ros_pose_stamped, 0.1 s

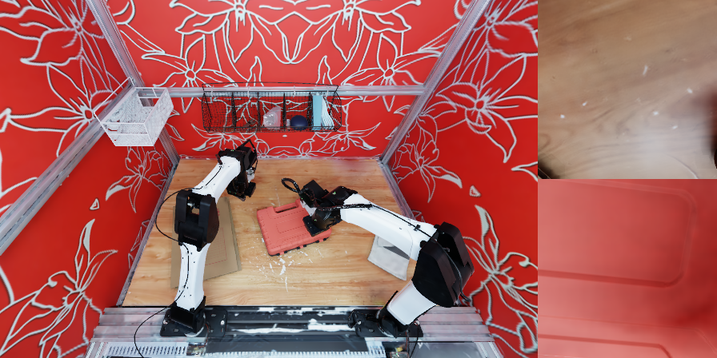R 281 -101 100, 16 4 -99, 42 -91 3, 0. L 426 175 88, 3 -1 -100, -31 -95 0, 0. Camera -59 63 787, 65 1 -76, 0 -100 -1
right_pose: {position: {x: 0.2812, y: -0.1012, z: 0.0999}, orientation: {x: -0.973, y: -0.213, z: -0.084, w: 0.002}}
right_gripper: {position: 0.0000}
left_pose: {position: {x: 0.4256, y: 0.1753, z: 0.0878}, orientation: {x: 0.987, y: -0.158, z: 0.016, w: 0.000}}
left_gripper: {position: 0.0000}

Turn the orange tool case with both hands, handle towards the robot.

right_pose: {position: {x: 0.2546, y: -0.1349, z: 0.1031}, orientation: {x: -0.969, y: -0.247, z: -0.018, w: 0.007}}
left_pose: {position: {x: 0.4381, y: 0.1439, z: 0.0869}, orientation: {x: 0.981, y: -0.192, z: 0.031, w: 0.007}}
